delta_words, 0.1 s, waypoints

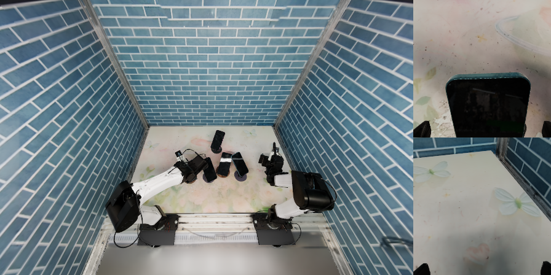R 434 789 491, 30 41 86, 95 -6 -30, 93. L -132 735 384, -30 73 62, 86 -7 50, 93. Camera 871, 0 77 64, 100 0 0

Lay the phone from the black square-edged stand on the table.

R right 0 L left 2 down 19 away 17 cw 1 tipright 2
